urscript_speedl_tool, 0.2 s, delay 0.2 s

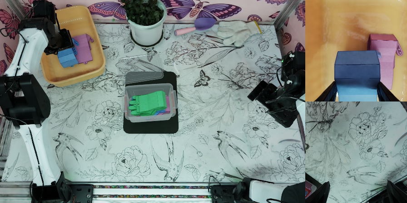R 366 689 256, 7 99 14, 73 4 -69, 91. L -361 778 557, -10 91 39, 94 -4 34, 63. Camera 864, 1 93 38, 100 -1 0

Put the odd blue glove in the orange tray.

speedl(in_tool([0.000, 0.000, 0.000, 0.00, 0.00, 0.00]), a=5) # right
rq_move(0) # right
speedl(in_tool([0.010, -0.004, 0.045, -0.01, 0.06, -0.02]), a=5) # left
rq_move(114) # left
